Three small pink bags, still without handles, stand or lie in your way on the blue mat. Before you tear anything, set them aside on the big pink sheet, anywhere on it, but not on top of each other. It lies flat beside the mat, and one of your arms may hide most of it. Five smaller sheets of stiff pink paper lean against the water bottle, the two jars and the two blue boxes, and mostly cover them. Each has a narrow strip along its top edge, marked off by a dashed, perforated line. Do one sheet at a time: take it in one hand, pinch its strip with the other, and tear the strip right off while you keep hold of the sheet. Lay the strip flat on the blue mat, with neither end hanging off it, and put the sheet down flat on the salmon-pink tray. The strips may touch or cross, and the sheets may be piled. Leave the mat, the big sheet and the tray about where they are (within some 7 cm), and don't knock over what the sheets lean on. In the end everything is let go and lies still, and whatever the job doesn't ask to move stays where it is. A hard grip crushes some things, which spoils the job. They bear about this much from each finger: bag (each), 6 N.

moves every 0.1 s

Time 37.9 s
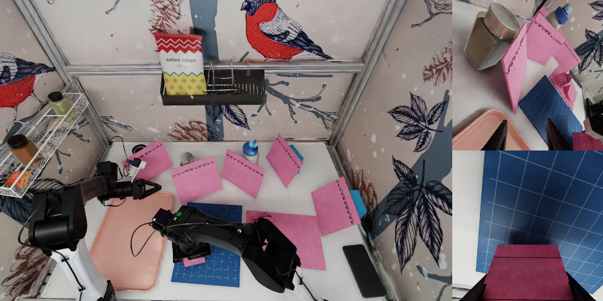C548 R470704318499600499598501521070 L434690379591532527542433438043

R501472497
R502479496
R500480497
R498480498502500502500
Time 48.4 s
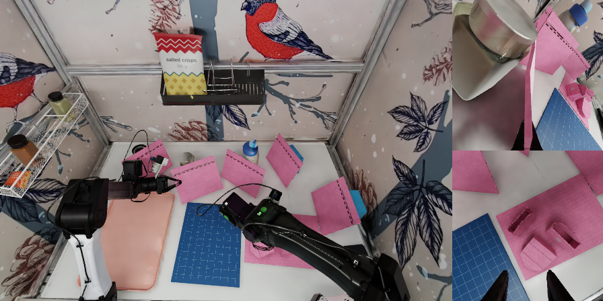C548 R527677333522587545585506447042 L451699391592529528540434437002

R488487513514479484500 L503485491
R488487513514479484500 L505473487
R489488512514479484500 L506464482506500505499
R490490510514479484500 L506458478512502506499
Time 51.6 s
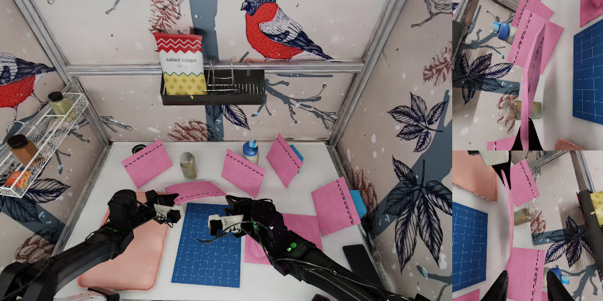C548 R498659343440533573510413549042 L456676361568529567508588453002

R480481498513478495500 L504455491529505504499
R484485498510484497500 L503457494523504500499
R486487499508486498500 L503459493522504499499
R487489499508486497500 L503460491522504499499
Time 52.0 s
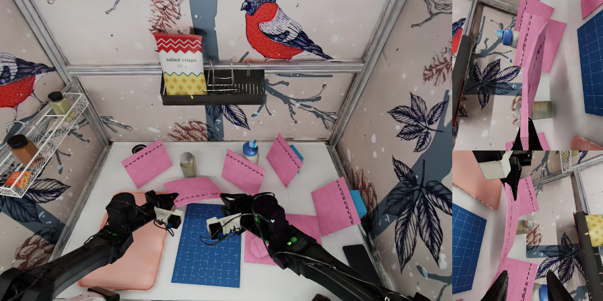C548 R495656343431532565499410543042 L456673360568525569501594466002

R488490500508486496500 L504459489523504500499
R489491500508486495500 L504458489523505500499
R490494499506489497500 L503459492520504498499
R493496499504492499500 L502462494516503496499
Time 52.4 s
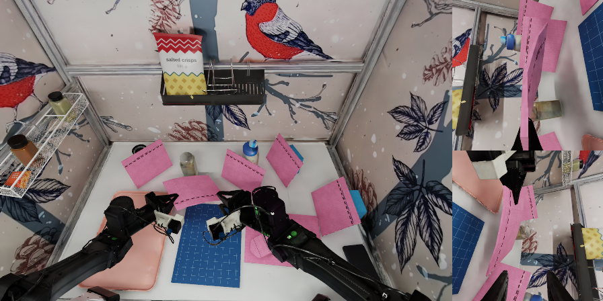C548 R493654343427532560491408537042 L457672358568521570495597475002

R494497498502495500500 L503465494513503495499
R495497500502496501500 L503465494512503494499
R496496501502497501500 L503466494512503494499
R496496501502497502500 L502466494511503494499
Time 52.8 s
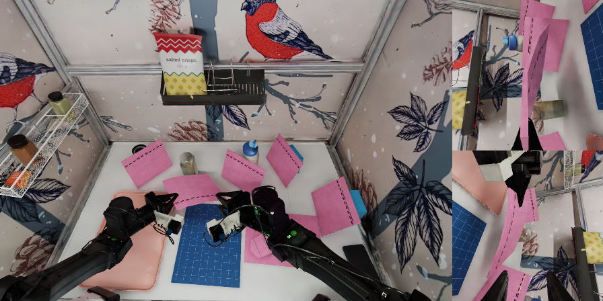C548 R493655343425533558489408537042 L457669358568518571495598479002

R496495501 L502470495510503494499
R497494501 L502479496507503495499
R498494501 L502489498503502497499
R499495502 L502497499
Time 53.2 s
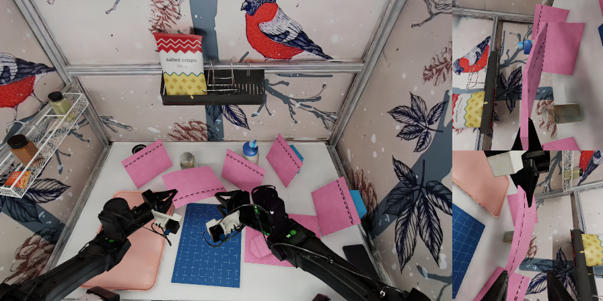C548 R492654343424531557489407536042 L458663357570510570499599487002

R500497502
hold
hold
hold
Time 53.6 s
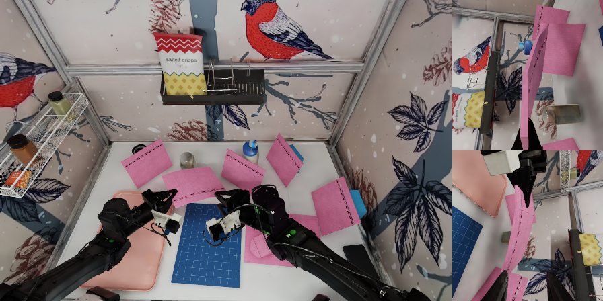C548 R492653343424530558490407535042 L458663357571510570499599487002

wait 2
R495506501502496505500
R490512503505491511500
R485519503508487515500
R482522500508484517500
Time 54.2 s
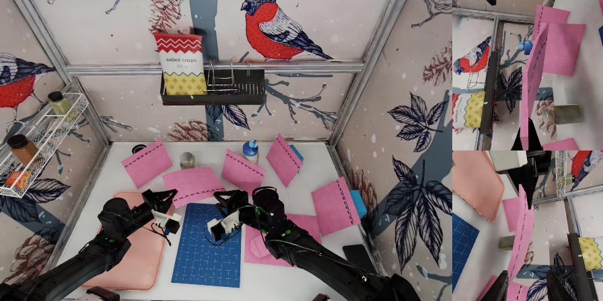C548 R490659346418522553494405531042 L458663357571510570499599487002

R478512499511483521500
R477502498513482524500
R473495499512485521500
R471489499510489518500
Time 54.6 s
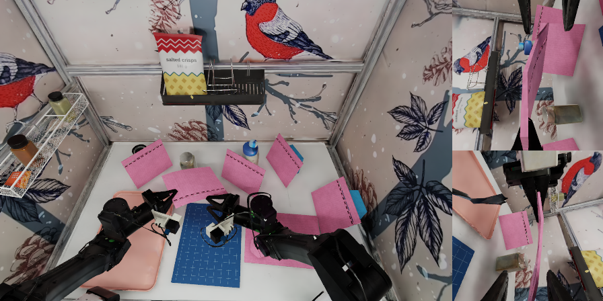C548 R482668349409506542505403525042 L458663357571510570499599487002

R473482499508493513500
R475479501506496510500
R482484500503498506500
R487494501500499503500
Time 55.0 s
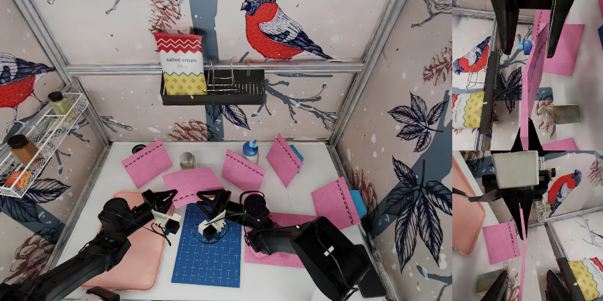C548 R475662350407494537513402516042 L458663357571510570499599487002

R490502500
R492506501496500500500
R494507500496501500500
R496507500496501500500
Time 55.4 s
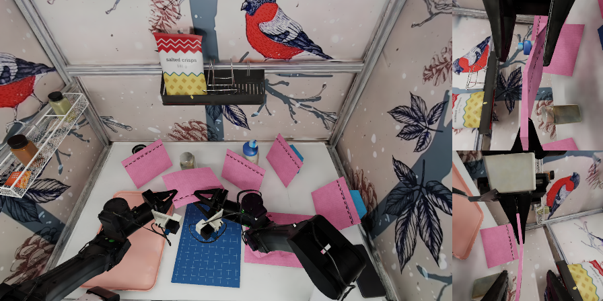C548 R473661350407493535514402516042 L458663357571510570499599487002

R498506500496501500500
R498506500496501500500
R499505500496501500460
R499506500496502500460
